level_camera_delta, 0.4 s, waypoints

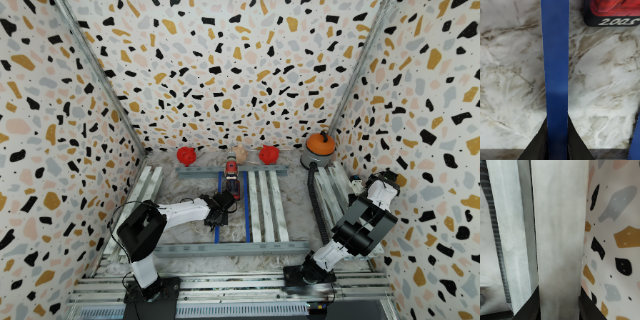R 504 770 413, 9 96 25, 100 -9 1, 34. L -110 862 386, -1 97 25, 100 0 2, 16. Camera 891, -1 74 67, 100 1 0

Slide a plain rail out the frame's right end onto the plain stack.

R491506500501499505466 L498502498499500501484
